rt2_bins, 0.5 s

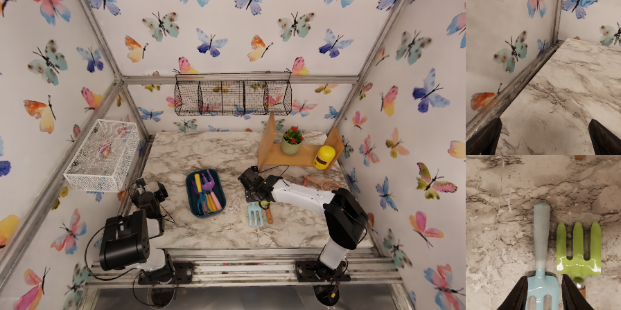R 298 -59 91, 43 1 -90, 9 -100 3, 36. L 325 425 101, 85 43 -30, 45 -89 2, 93. Camera -110 51 902, 62 -1 -79, -1 -100 0

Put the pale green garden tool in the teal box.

0 128 127 119 127 128 128 156 128 128 128 128 128 128 0
